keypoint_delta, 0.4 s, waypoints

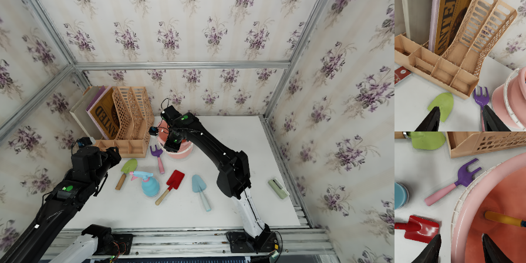R -131 624 438, -40 90 19, 20 -12 97, 49. L -369 567 360, -17 48 86, 86 -36 37, 50. Camera 795, 0 76 65, 100 0 0

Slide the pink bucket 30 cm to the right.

R500502500501502494503502503 L500500500496502498504499501
